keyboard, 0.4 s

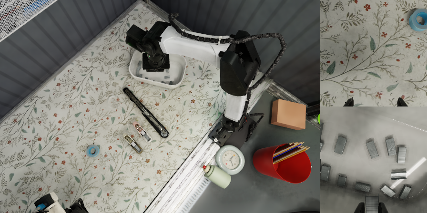R -12 668 360, 2 99 16, 100 -2 3, 12. L -278 630 -160, -30 87 39, 80 0 60, 47. Camera 760, 0 96 27, 100 0 0

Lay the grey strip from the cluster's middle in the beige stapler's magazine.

R> w1 x3
